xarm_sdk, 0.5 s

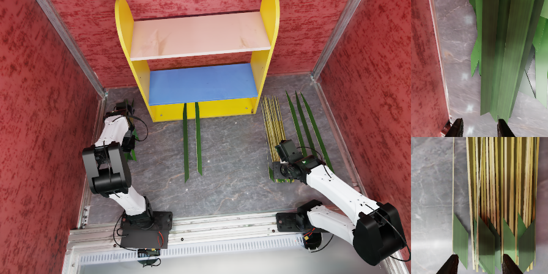R 195 -235 53, 32 1 -95, 2 -100 0, 37. L 268 444 87, -9 46 -88, 12 -88 -47, 30. Camera -150 47 968, 48 3 -88, 1 -100 -2
right.set_servo_cartesian([195.0, -234.6, 52.9, -179.7, -18.8, 1.0])
right.set_gripper_position(359)
left.set_servo_cartesian([267.6, 443.8, 86.7, -152.3, 1.6, 8.5])
left.set_gripper_position(287)

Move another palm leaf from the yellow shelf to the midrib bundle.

right.set_servo_cartesian([194.5, -171.8, 72.7, -180.4, -17.3, 1.5])
right.set_gripper_position(370)
left.set_servo_cartesian([258.2, 441.4, 97.5, -152.2, 2.5, 8.5])
left.set_gripper_position(291)
